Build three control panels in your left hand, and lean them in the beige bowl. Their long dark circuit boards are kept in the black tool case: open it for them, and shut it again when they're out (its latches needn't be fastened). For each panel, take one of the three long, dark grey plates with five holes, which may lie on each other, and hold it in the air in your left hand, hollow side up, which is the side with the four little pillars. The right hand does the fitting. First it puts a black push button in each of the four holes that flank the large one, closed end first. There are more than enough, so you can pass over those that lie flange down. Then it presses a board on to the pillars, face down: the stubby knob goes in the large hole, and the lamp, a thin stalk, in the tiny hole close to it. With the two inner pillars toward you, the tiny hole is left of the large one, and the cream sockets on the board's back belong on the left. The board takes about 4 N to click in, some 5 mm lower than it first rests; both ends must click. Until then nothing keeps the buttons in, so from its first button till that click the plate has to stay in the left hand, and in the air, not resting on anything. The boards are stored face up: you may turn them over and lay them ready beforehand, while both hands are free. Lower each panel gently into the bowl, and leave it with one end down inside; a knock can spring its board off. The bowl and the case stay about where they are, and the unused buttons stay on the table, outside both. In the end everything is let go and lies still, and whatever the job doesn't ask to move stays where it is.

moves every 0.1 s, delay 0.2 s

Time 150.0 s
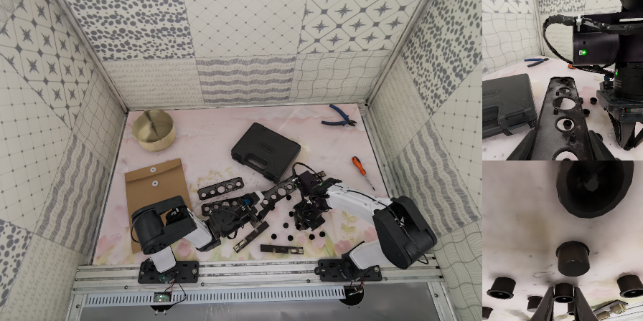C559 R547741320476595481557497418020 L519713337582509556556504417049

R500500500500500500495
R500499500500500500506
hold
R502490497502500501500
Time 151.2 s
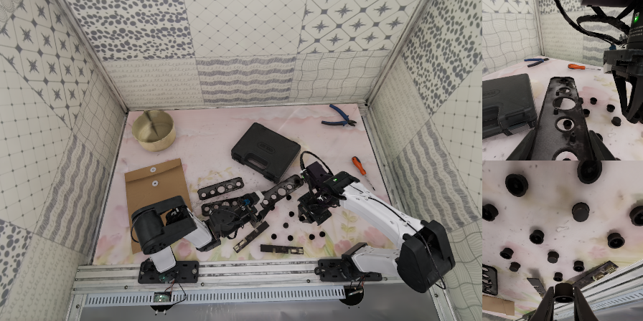C559 R546719327474596491557508418020 L519713337582509556556504417049

R498468540498500493500
R499482541500500496500
R498491543502501498500
R497502531
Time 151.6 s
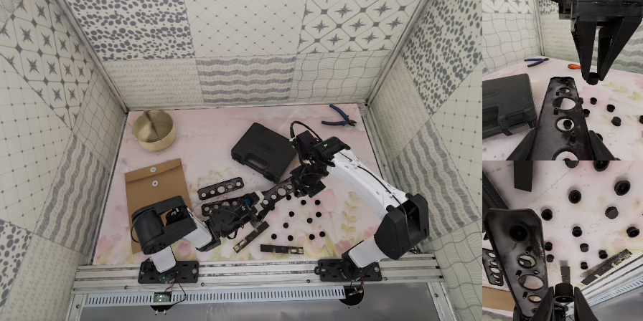C559 R542708341480598490557503418020 L519713337582509556556504417049

R495509520502501500500
R496510507
R497509501501500500500
R499507499
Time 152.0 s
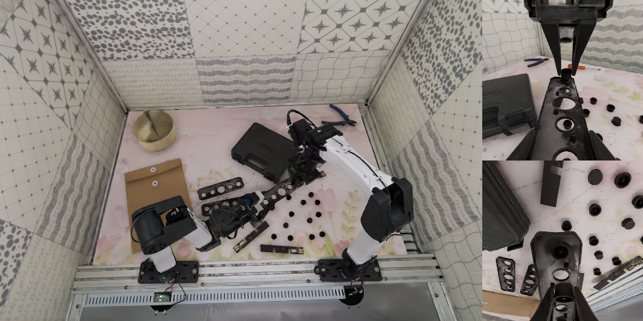C559 R541709350481598490556503417020 L519713337582509556556504417049

R500504499
R499502500
R499503500
R499502500
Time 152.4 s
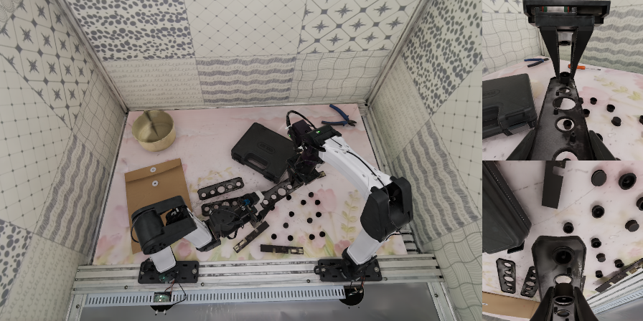C559 R541710350481598491556503417020 L519713337582509556556504417049

R500502500
R500502499
hold
hold
hold
